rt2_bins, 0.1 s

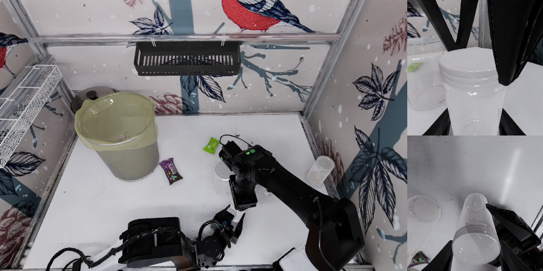R 214 -175 128, 1 1 -100, -99 -13 -1, 55. L 204 -168 57, 83 -56 -1, -56 -83 1, 54. Camera -128 -56 873, 65 0 -76, -1 -100 -1

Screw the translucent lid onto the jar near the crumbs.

0 128 128 128 128 128 128 148 128 128 128 128 128 128 146
